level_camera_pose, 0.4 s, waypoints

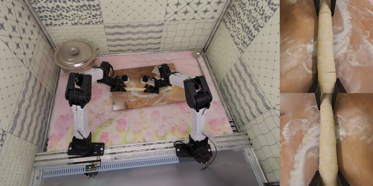R 58 910 567, -76 65 2, 3 1 100, 24. L -85 909 570, 75 66 -4, -5 0 -100, 23. Camera 944, 2 86 51, 100 -2 0
R514727392424565502503501600024 L479727393575566496495500400023

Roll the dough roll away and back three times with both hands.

R515726396424565501503502600022 L479726398576565496494500400022
